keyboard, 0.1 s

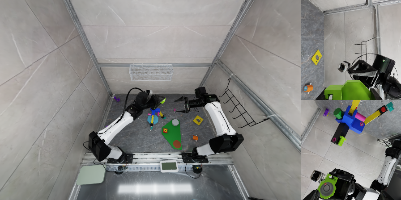R 206 566 417, -88 46 14, 9 45 -89, 78. L 88 526 444, 85 21 48, 26 -96 -3, 49. Camera 910, 0 76 65, 100 0 0

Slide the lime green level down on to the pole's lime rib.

L> d8 f12 s2 i2 q1 l1 x43
